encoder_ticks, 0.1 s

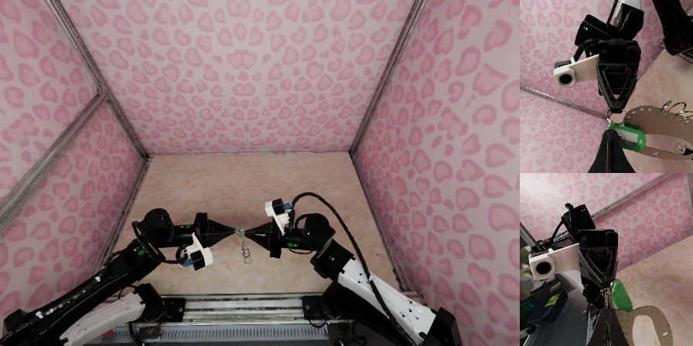R joints 42 45 31 14 -42 28, 140 -33 302, 12 99 1, 88 -10 -47, 2. L joints -41 49 36 10 43 65, 147 23 309, 10 -99 -3, -46 -2 -89, 1. Camera -118 -65 885, 64 0 -77, -1 -100 -1
2521,2555,2404,2211,1573,2371,2,1581,2601,2457,2164,2541,2786,1

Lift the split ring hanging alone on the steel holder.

2535,2568,2408,2189,1524,2394,0,1579,2598,2451,2197,2614,2772,0
